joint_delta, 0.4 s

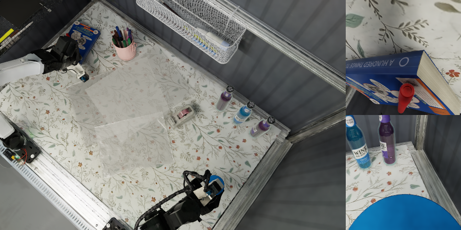R joints -23 63 43 -3 -6 -3, 355 -429 228, 88 -24 -41, -27 -96 -1, 59. L joints 1 106 68 -22 -24 113, 437 380 70, 45 41 -79, -88 36 -31, 32. Camera 244 -343 1120, 23 18 -96, 62 -78 0

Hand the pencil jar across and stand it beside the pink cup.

R597484497472460475459 L484463579351599417501
